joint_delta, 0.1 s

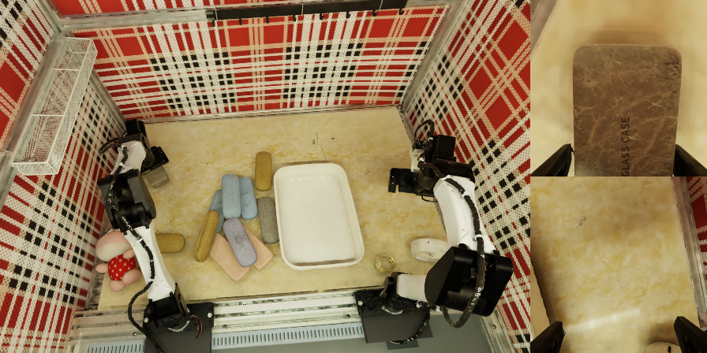R joints -18 77 64 -54 -2 -5, 297 -390 167, 39 -9 -92, -22 -98 0, 92. L joints 13 137 111 -45 -6 -16, 520 444 27, 29 16 -94, 49 -87 0, 82. Camera -115 46 977, 51 -2 -86, -7 -100 -2

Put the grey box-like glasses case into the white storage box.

L500495482525500510499
